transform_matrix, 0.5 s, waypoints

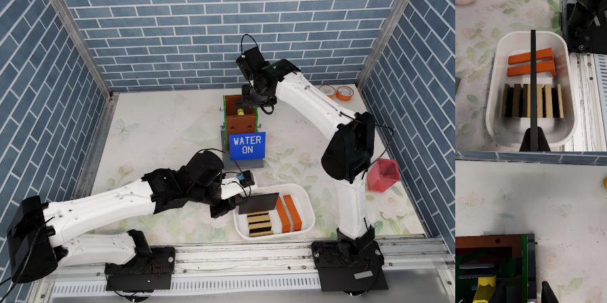R 454 -64 216, 55 1 -83, 3 -100 0, 31. L 116 4 165, 7 -74 -67, -99 -11 1, 5. Camera -179 35 836, 57 0 -82, -3 -100 -2
right matrix: 0.832 0.029 0.554 0.454 0.027 -1.000 0.013 -0.064 0.554 0.004 -0.833 0.216; gripper: 0.031
left matrix: 0.078 -0.994 0.073 0.116 -0.666 -0.106 -0.738 0.004 0.742 0.008 -0.671 0.165; gripper: 0.005

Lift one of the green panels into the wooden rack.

right matrix: 0.823 0.021 0.568 0.454 0.013 -1.000 0.018 -0.064 0.569 -0.008 -0.823 0.189; gripper: 0.030
left matrix: 0.059 -0.996 0.063 0.116 -0.674 -0.087 -0.733 0.003 0.736 0.001 -0.677 0.144; gripper: 0.000
